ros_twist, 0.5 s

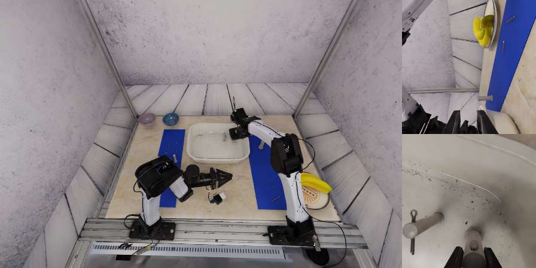R 518 -101 61, 42 13 -90, 29 -96 0, 19. L 214 -40 125, 17 -98 -4, -2 4 -100, 16. Camera -157 50 862, 65 6 -76, 4 -100 -4

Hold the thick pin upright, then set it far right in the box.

right_twist: {linear: {x: 0.001, y: 0.000, z: 0.000}, angular: {x: -0.01, y: -0.01, z: -0.01}}
right_gripper: {position: 0.008}
left_twist: {linear: {x: 0.000, y: 0.000, z: 0.000}, angular: {x: 0.00, y: 0.00, z: 0.00}}
left_gripper: {position: 0.014}
